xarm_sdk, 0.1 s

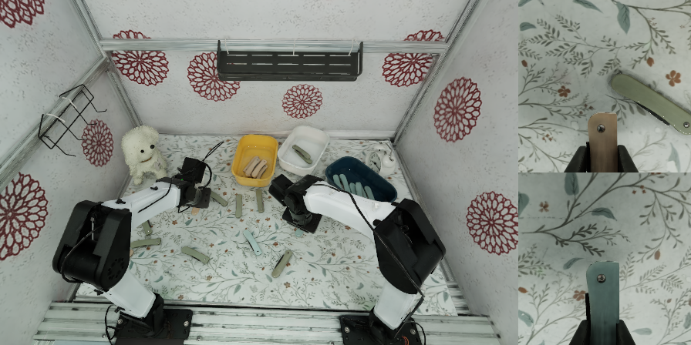R 280 -119 70, 21 -21 -95, -50 -86 8, 22. L 375 240 61, 48 6 -87, -7 -99 -11, 22. Camera -102 6 792, 63 3 -77, 3 -100 -1
right.set_servo_cartesian([280.2, -119.4, 70.1, 175.3, -16.9, -28.8])
right.set_gripper_position(192)
left.set_servo_cartesian([374.9, 239.9, 60.6, -173.0, -28.2, -7.2])
left.set_gripper_position(198)

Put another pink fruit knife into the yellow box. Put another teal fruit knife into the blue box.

right.set_servo_cartesian([312.4, -140.2, 103.9, 179.2, -19.0, -23.9])
right.set_gripper_position(0)
left.set_servo_cartesian([426.3, 210.0, 99.9, -169.3, -34.9, -13.9])
left.set_gripper_position(106)
